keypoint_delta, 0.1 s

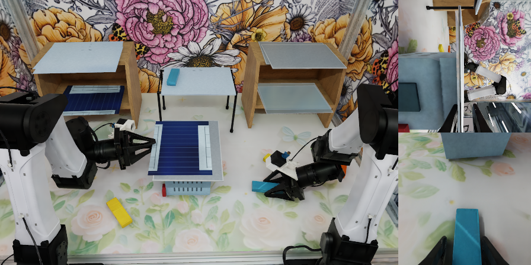R 214 651 500, -81 58 9, 11 0 99, 41. L -122 525 542, 98 0 21, 0 -100 0, 20. Camera 664, 1 66 75, 100 -2 0

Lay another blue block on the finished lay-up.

R499499501503501527497499476 L473502503497504514497495514
